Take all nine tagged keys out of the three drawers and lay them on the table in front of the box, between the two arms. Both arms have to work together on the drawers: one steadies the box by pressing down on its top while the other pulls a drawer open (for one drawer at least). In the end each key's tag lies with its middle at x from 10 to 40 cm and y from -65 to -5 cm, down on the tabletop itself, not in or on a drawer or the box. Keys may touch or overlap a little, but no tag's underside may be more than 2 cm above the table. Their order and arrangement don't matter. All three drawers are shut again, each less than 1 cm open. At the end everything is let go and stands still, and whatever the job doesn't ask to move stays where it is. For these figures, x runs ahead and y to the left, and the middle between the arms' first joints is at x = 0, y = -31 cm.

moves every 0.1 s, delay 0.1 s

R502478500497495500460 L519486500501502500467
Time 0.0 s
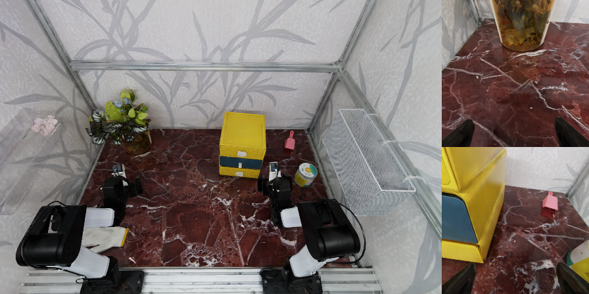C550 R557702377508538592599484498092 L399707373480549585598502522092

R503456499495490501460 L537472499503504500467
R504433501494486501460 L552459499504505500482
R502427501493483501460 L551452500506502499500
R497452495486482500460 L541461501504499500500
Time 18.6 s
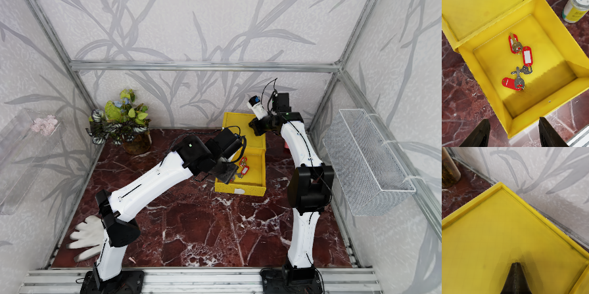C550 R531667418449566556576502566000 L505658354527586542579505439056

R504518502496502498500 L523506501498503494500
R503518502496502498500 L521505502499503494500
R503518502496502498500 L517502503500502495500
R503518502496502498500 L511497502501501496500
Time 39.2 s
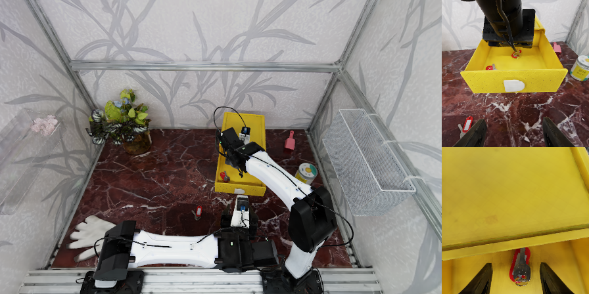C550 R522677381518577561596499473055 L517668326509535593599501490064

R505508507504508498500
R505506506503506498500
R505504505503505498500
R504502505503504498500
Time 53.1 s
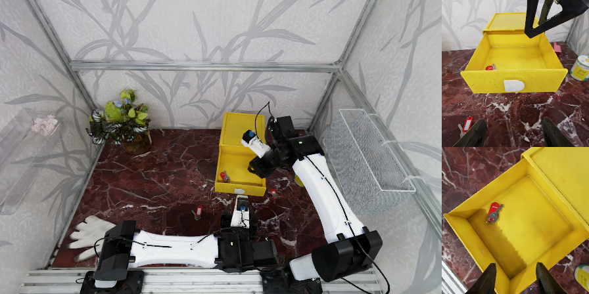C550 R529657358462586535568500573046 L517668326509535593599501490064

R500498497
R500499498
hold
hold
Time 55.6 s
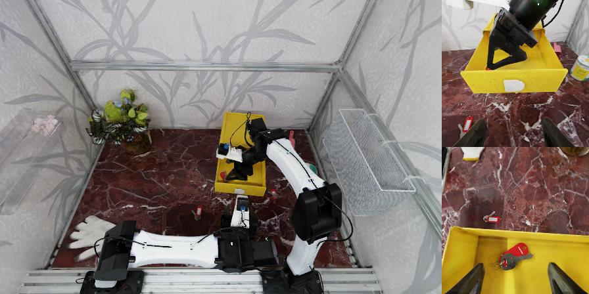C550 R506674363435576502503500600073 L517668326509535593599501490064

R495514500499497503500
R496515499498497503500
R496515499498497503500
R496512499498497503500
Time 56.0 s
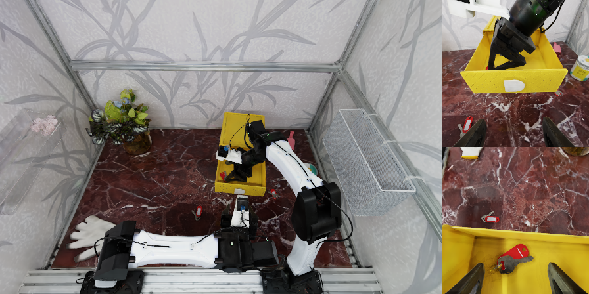C550 R506676363435576502502499600073 L517668326509535593599501490064

R496510499498498503500
R496507499498498503500
R496507499497498502500
R497506498497498502500
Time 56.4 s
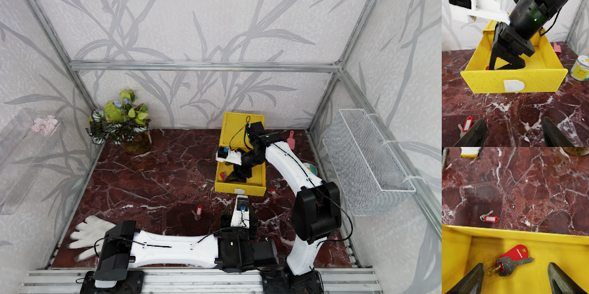C550 R506677363434575502502499600073 L517668326509535593599501490064

R497506498497498502500
R497506498497498502500
R498506499497499501500
R499504499
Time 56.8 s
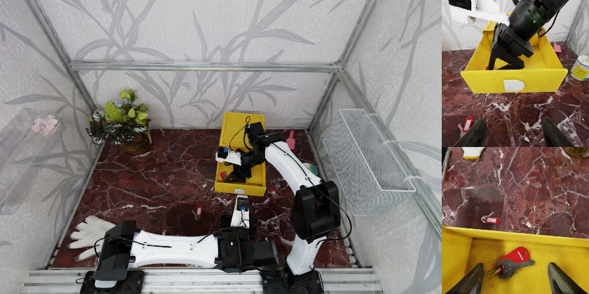C550 R505678363433574500500500600073 L517668326509535593599501490064

hold
hold
hold
R502504498500500500495
R503509496500500500495
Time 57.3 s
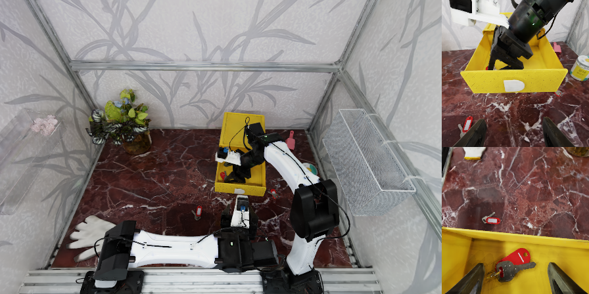C550 R505679363433574499500501600071 L517668326509535593599501490064

R505512496500500500494
R506509499502500500494
R504502503504500501494
R504501501503501500494
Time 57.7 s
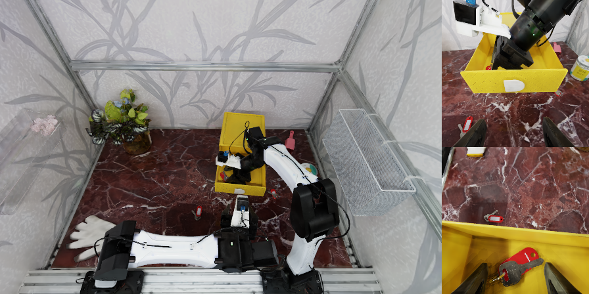C550 R505683361432573497498502600063 L517668326509535593599501490064

R505501500501501499494
R505501499500502498494
R506501498500502498494
R506501498500502498494
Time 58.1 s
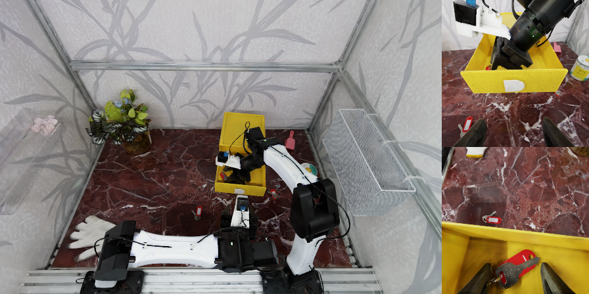C550 R504683362431573498498500600055 L517668326509535593599501490064

R506501498499501498494
R506501499499501498494
R505501499499501498494
R505501499499501498494
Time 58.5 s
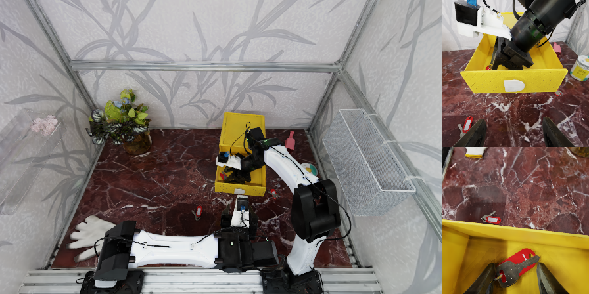C550 R505683362431573499498500600047 L517668326509535593599501490064

R504501499499501498494
R503502499500501498494
R502502499500500499494
R501502499500500499494
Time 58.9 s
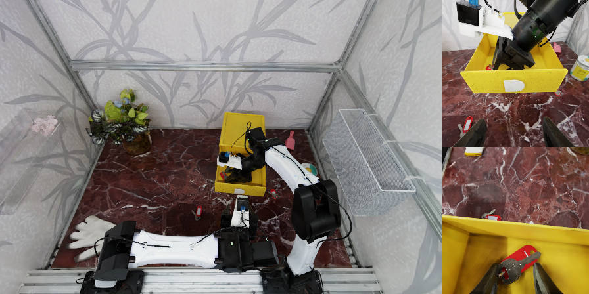C550 R506683362432573499499500600039 L517668326509535593599501490064

R501502499500500500494
R500502499499500500494
R500502500500500500494
R500502500500500500494
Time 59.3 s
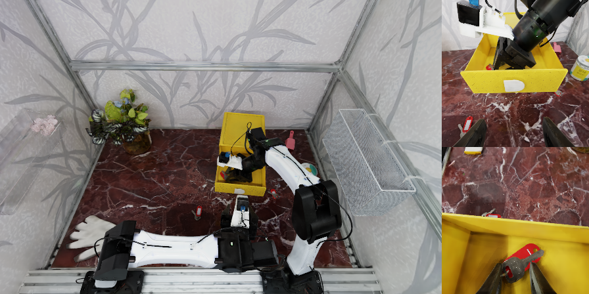C550 R506683362433574499499500600031 L517668326509535593599501490064

R499502500500500500494
R499502501500500500494
R499500501500500500494
R499499501500500500494
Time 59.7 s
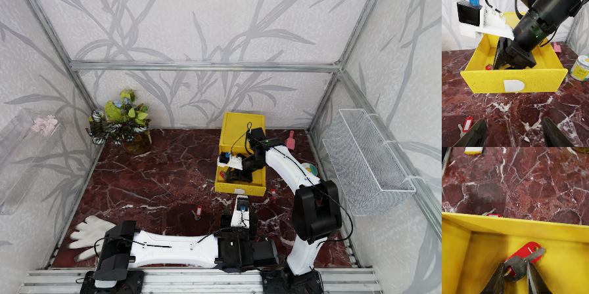C550 R506683361432574499499500600026 L517668326509535593599501490064

R499487501500500500494
R499475502500500500495
R503453502500502500495
R504433505502503501507
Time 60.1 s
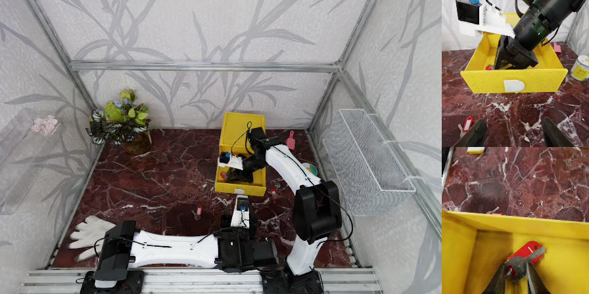C550 R507679360434575497500503600025 L517668326509535593599501490064

R503436506502510501500
R502447503500517500500
R500462499498523500500
R498461502500526500500
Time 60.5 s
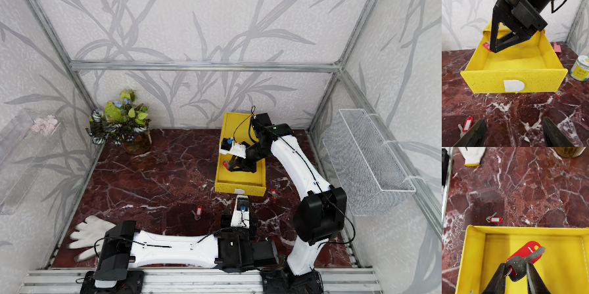C550 R510665362437578505513504599025 L517668326509535593599501490064

R495466504503519501500
R493474506504512503500
R493481509505506504500
R493483510506503504500
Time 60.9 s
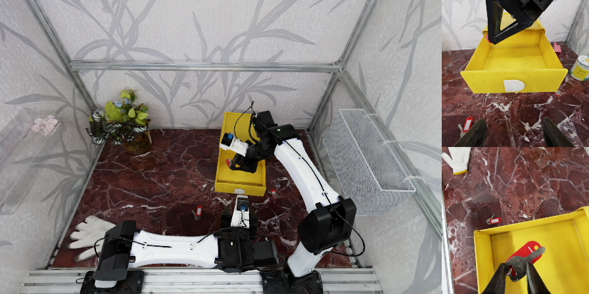C550 R511661360441580513529506595025 L517668326509535593599501490064

R492482509507501504500
R491482509508500505500
R492483508507499504500
R493485506506499504500
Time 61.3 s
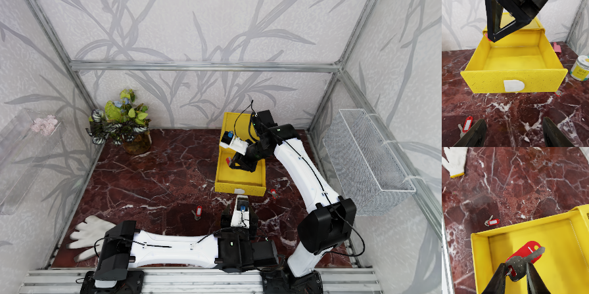C550 R510659362440579516531504595025 L517668326509535593599501490064

R496488503504499503500
R497494500
R498497498
R498498497
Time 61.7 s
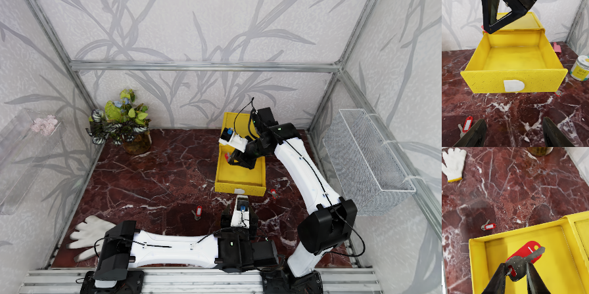C550 R509657363439577518531502595025 L517668326509535593599501490064

R499498498
hold
hold
hold
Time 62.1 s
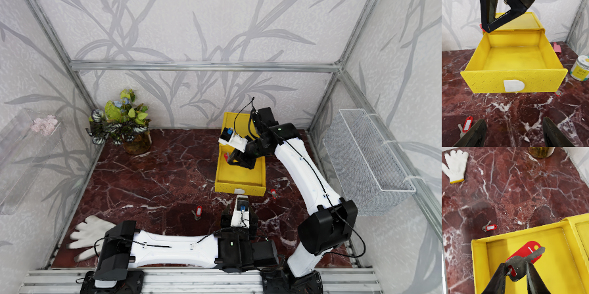C550 R508656363438576518530502595025 L517668326509535593599501490064

hold
R515501495500502500500
R529501490500504500500
R540502485500505500500
R547504485500505499500
